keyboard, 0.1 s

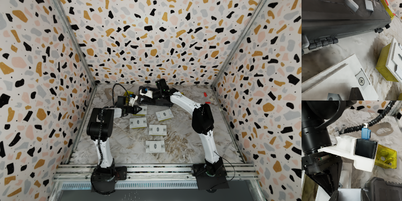R -34 719 562, -84 53 10, 1 -17 98, 26. L -53 817 543, 78 49 39, 63 -61 -48, 0. Camera 882, 2 79 61, 100 -3 0

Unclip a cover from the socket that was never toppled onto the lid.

R> r2 x6
